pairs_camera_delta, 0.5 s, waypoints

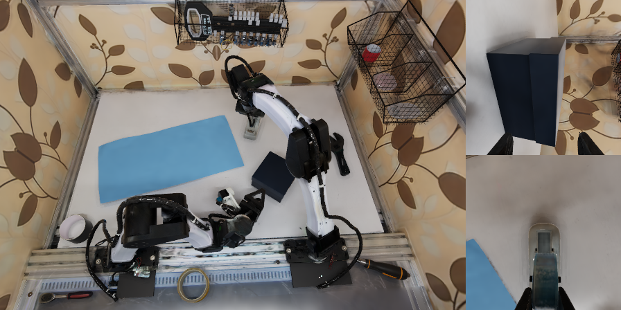R 76 -168 956, 15 3 99, 96 23 -15, 17. L 90 140 849, 55 -58 60, 14 -65 -75, 52. Camera 875, 1 -51 -86

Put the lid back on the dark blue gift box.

R: position x=+0 y=+0 z=+1 rotation rx=-0.1 ry=+0.0 rz=+0.0 grip=-5 | L: position x=+23 y=-17 z=+23 rotation rx=+0.3 ry=+0.5 rz=-1.0 grip=-1
